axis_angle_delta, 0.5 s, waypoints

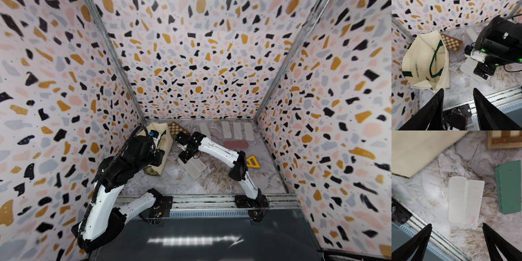R 243 103 164, 14 17 -98, 71 -70 -2, 91. L 164 241 364, 69 -18 -70, -25 -97 -1, 49. Camera -131 66 885, 64 -2 -77, -1 -100 1

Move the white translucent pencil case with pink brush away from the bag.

right position: 0.1 -1.0 -0.1; rotation: -0.63 0.37 -0.68 2.8; gripper: 9.1
left position: 0.0 0.0 0.0; rotation: 0.74 0.55 0.40 0.1; gripper: 5.0
